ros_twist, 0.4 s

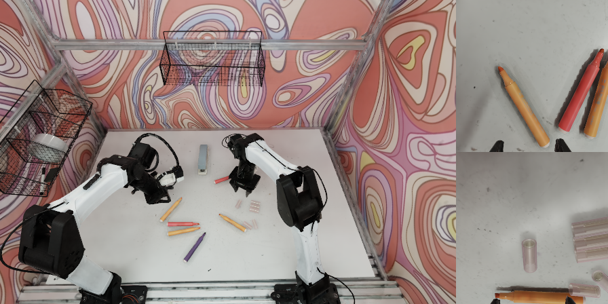R 338 -112 79, -15 8 -99, -49 -87 0, 44. L 303 165 116, 11 -34 -93, -90 -43 5, 33. Camera -120 -54 878, 63 -1 -77, -1 -100 0

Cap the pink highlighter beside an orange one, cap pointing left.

right_twist: {linear: {x: 0.000, y: 0.003, z: -0.001}, angular: {x: 0.00, y: 0.00, z: 0.00}}
right_gripper: {position: 0.043}
left_twist: {linear: {x: -0.079, y: 0.013, z: -0.052}, angular: {x: -0.20, y: -0.12, z: -0.63}}
left_gripper: {position: 0.027}
